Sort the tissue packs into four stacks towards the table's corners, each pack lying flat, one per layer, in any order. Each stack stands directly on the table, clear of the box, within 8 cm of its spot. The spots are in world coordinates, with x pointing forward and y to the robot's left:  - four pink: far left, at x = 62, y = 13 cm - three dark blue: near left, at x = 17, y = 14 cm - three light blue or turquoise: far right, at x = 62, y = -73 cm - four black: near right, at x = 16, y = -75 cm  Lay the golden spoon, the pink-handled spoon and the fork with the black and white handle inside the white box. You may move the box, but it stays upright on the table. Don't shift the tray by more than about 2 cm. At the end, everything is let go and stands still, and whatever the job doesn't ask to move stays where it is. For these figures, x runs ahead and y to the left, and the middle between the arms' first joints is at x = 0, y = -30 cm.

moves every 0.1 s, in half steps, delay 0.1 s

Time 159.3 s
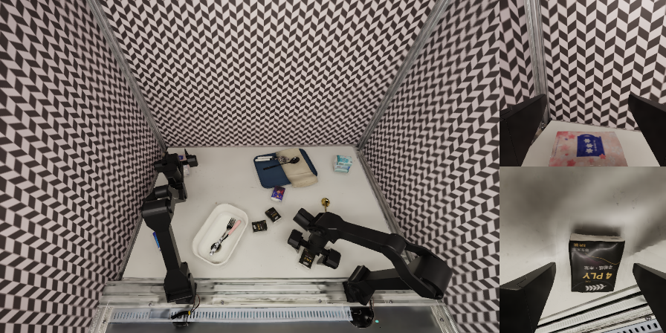C551 R552717305494598483586496449075 L409680418477496597597502524079

R500508497
R498508499
R500508497500500500461
R501504498500500500461
R501500498498500499475
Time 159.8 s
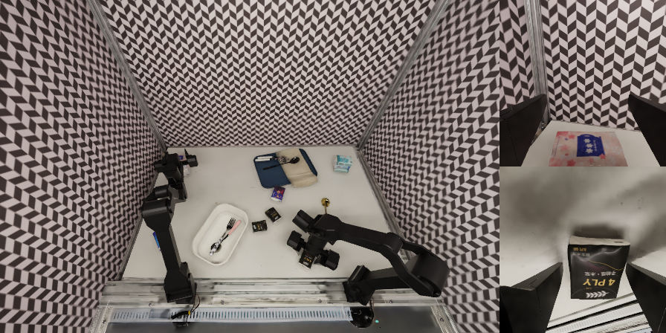C551 R552719305494598483586496449050 L409680418477496597597502524079

hold
hold
hold
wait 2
R500490500
R500478500
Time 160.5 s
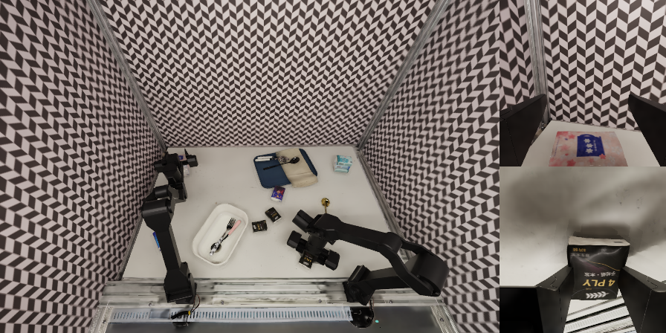C551 R552719305495598483586496449038 L409680418477496597597502524079

R499470502
R500468500
R501470498
R499480502
R500492500
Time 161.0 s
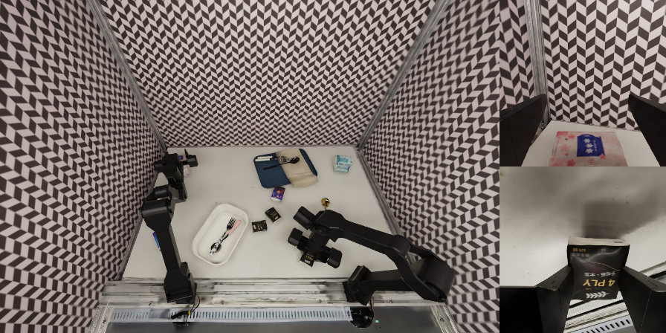C551 R552712304495598482586495449038 L409680418477496597597502524079

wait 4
R502500504
R508500513
R518498527503500500500
R527496541504502501500
R539496549
